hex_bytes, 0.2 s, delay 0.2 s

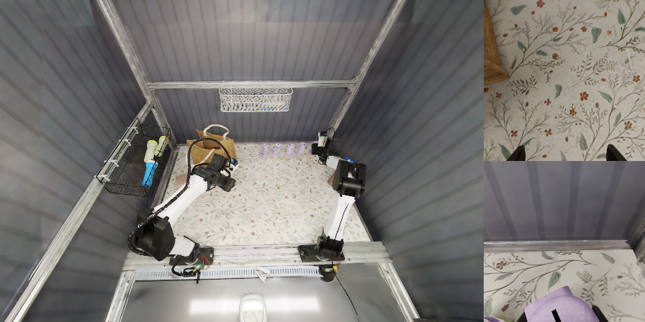R 487 768 759, 2 43 90, 100 -1 -2, 35. L -76 708 438, 31 86 40, 79 0 -61, 55. Camera 875, -1 77 63, 100 1 0

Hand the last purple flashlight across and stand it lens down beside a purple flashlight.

8078007CB80B7FA8085FB80080080080080080066B
